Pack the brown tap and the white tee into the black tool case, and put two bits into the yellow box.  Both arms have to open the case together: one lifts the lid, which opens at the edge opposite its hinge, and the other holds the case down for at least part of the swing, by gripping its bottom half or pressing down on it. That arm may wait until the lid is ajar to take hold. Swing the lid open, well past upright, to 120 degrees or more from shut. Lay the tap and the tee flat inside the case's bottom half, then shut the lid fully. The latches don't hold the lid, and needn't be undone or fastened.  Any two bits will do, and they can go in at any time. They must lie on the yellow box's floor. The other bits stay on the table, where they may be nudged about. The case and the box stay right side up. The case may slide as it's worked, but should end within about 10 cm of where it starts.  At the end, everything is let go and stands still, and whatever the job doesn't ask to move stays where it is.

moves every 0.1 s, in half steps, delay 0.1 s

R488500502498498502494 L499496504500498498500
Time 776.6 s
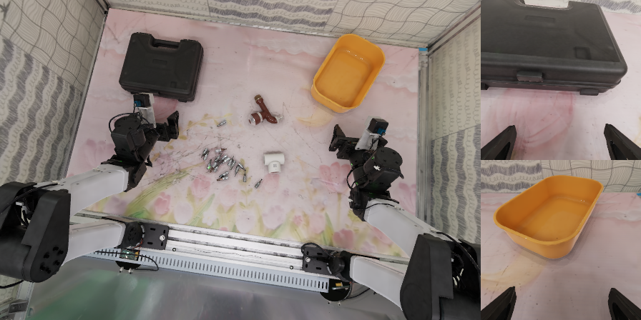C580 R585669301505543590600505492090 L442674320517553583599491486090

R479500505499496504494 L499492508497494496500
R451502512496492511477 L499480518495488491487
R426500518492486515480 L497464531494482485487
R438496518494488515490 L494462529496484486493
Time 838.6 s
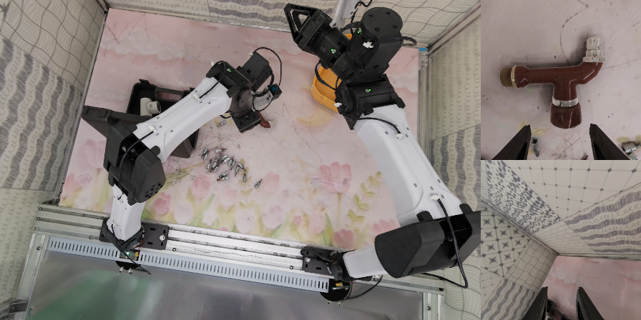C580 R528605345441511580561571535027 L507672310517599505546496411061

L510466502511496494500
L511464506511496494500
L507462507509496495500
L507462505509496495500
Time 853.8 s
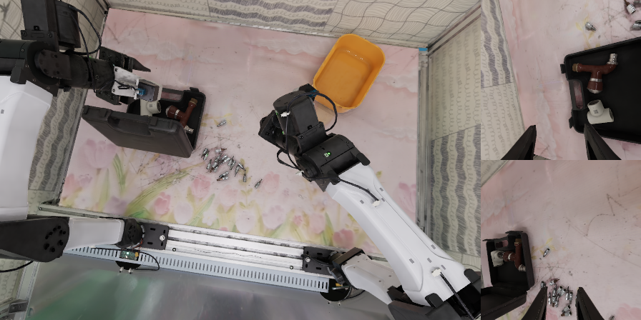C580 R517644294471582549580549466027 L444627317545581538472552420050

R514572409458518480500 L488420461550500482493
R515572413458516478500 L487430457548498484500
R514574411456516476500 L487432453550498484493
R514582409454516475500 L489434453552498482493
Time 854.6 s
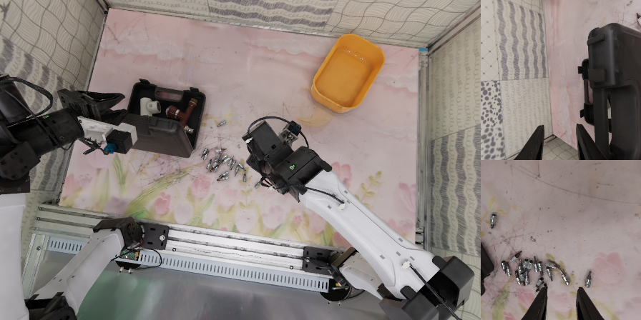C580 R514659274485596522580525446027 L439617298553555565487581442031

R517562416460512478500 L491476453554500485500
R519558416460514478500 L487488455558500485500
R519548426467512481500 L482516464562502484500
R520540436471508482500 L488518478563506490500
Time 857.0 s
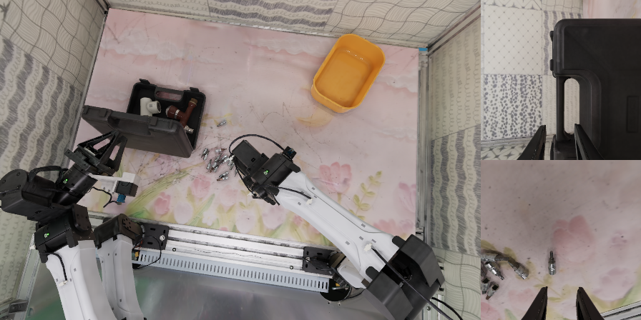C580 R515670259499600500578501437027 L433629288557513581499599486031

R499498504 L496498501
R499498504 L500500500
R499498504
R499498504
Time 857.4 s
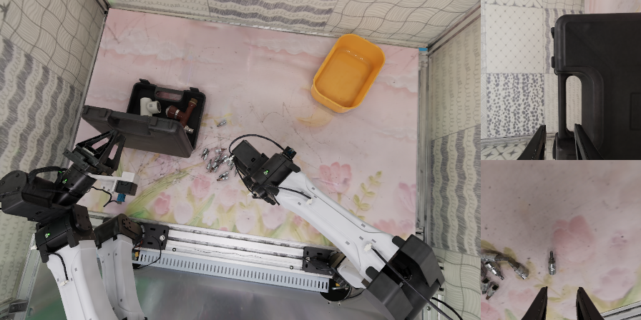C580 R515670259499600500578501437028 L432629288556512582498599487031

R499498504
R499498504
R498498502
R496498503
R496498503
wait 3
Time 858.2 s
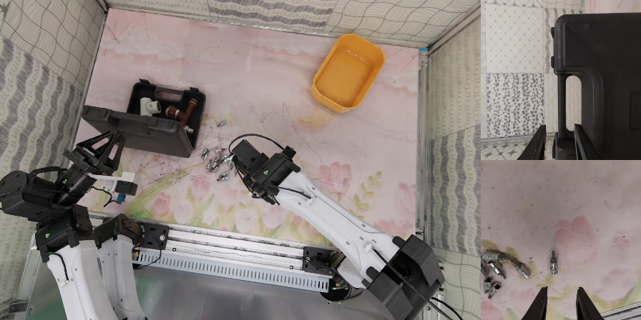C580 R515669260498600500578502437028 L432629288556512582498599487031

hold
L505500505
L508502511498502500500
L514502526
L516500540496500503500
L509500535
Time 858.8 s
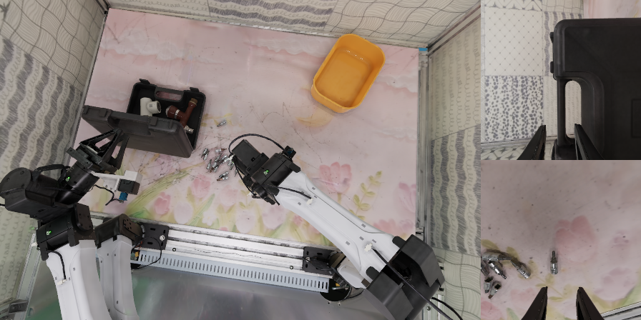C580 R515669260498600500578502437028 L435630290559513580498599485031

L501494532501492504500
L497486531505490503500
L503486530505494503500
L505488530504494501500
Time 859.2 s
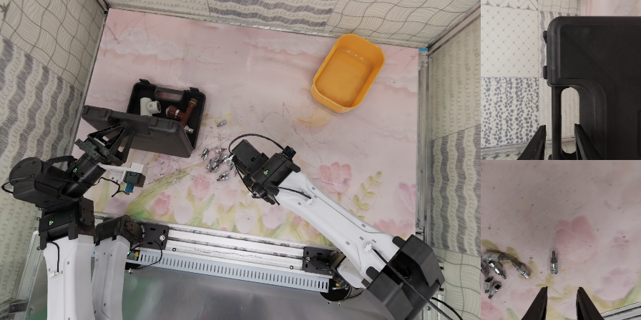C580 R515669260498600500578502437028 L437632294558516580498598482031

L503486530504494501500
L504484526506494501500
L502484524506494501500
L501484522506494501500
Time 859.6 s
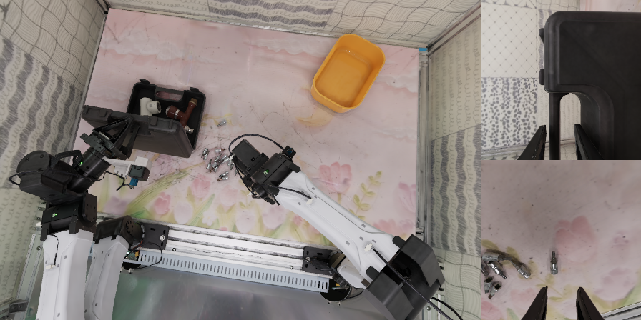C580 R515669260498600500578502437028 L439632297557516580498598482031

L501486522506494501500
L500486516506496501500
L498488512504496501500
L495488509
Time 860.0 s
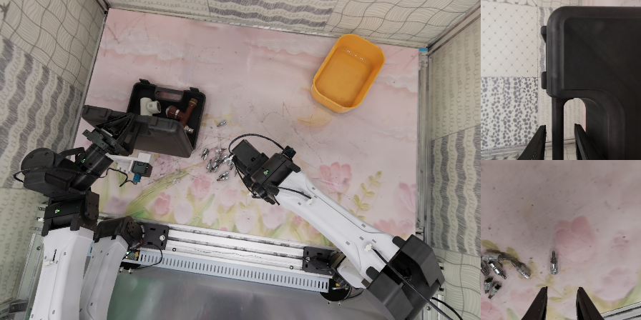C580 R515669260498600500578502437028 L439632298556516581498598482031

L497488507
L499488506
L499492506504498501495
L499496506504498501495
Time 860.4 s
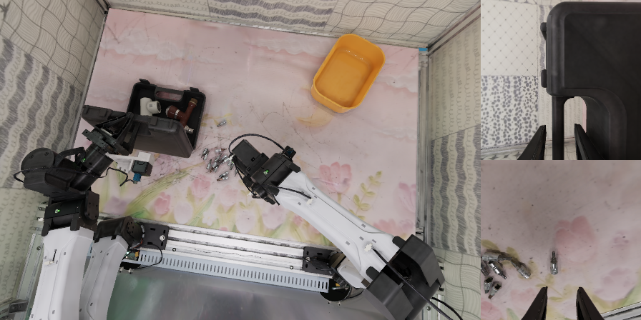C580 R515669260498600500578502437028 L439632299555516582498598483029

L499496504504500499472
L498496502502500500474
L500498502502500500489
L500498502502502500489
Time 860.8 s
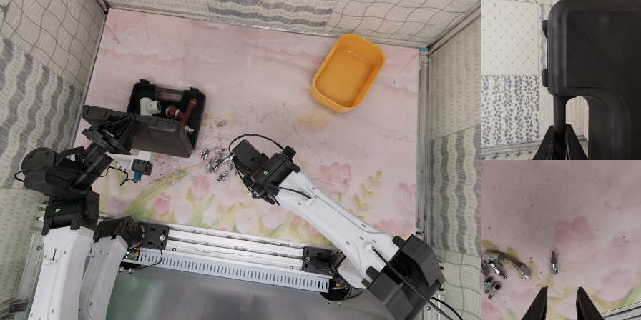C580 R515669260498600500578502437028 L439631299555515582498599483013

L500498502502500500488
hold
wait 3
L495510507492496503490
L490524514485492506490
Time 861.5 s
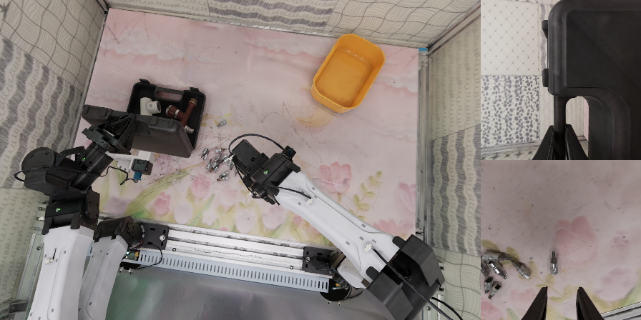C580 R515669260498600500578502437028 L439631299555515582498599484013

L492530528473492508490
L494538537461492512490
L497546549450492514490
L498552553444492515490
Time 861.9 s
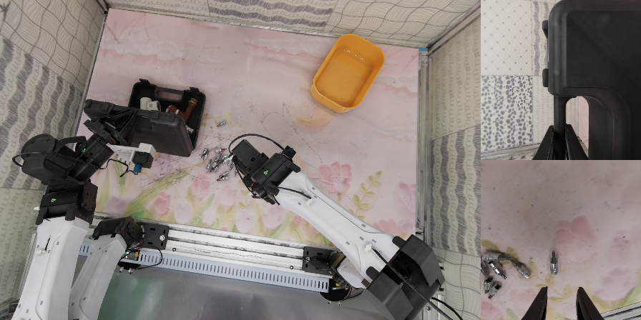C580 R515669260498600500578502437028 L440632305555526580496596472013

L498556553440494515490
L499560549440494515490
L498564541440494515490
L499572535437496514490
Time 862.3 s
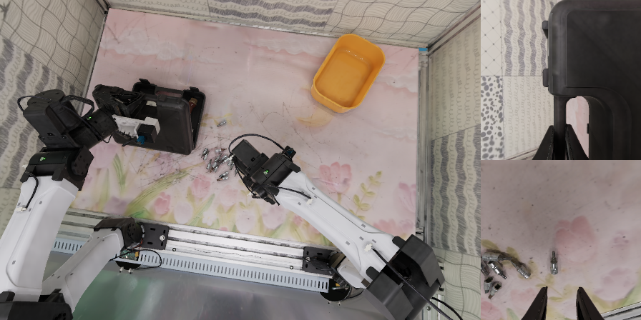C580 R515669260498600500578502437028 L442637316553548570492585447013

L498574529437496514490
L500576526435496514490
L499580518435496514490
L498580514435498514490
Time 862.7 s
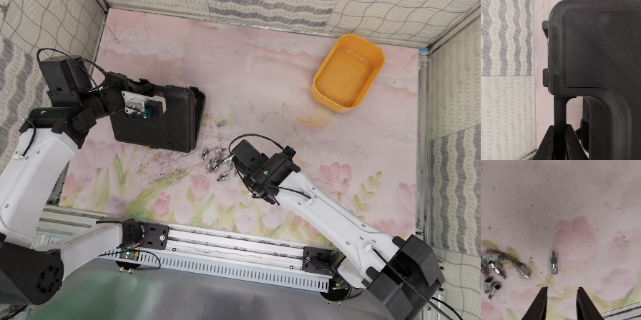C580 R515669260498600500578502437028 L444645325550567555488568428013

L497582509435498514490
L497584505433498514490
L495584497433498514490
L493584491433498514490
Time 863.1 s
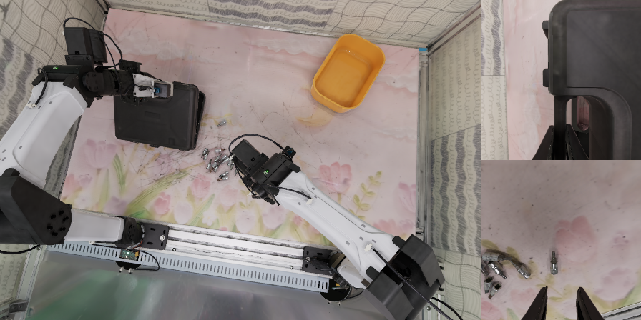C580 R515669260498600500578502437028 L445655332547581535485546412013

L492582487435500514490
L491580483435500514490
L488558474449500512490
L489552471455500509490
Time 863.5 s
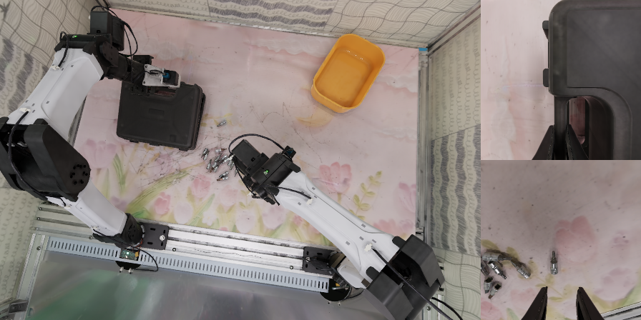C580 R515669260498600500578502437028 L446665336543589514484522404013

L489546469459500508490
L490542473463502508490
L489538471465502508490
L491534471468502505490
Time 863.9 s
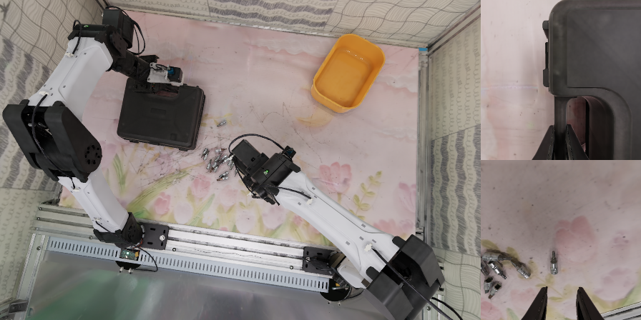C580 R515669260498600500578502437028 L446670336541591504484511402013

L492532475470502505490
L492524475474502504490
L493518479480502503490
L493514483486502502490
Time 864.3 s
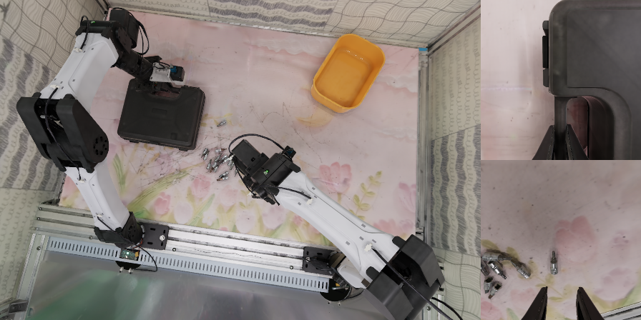C580 R515669260498600500578502437028 L446673337540592497484504401013

L495514491490502502490
L495514497492502501490
L495514495492502501490
L495512493494502501490
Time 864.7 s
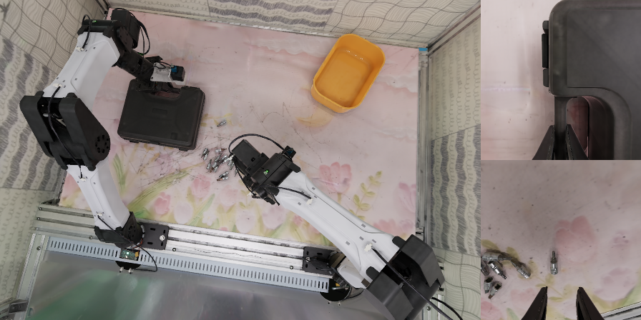C580 R515669260498600500578502437028 L446674337539592496484503401013

L495510493494502501490
L495510493494502501516
L495510493494502501516
L495508493494502501514
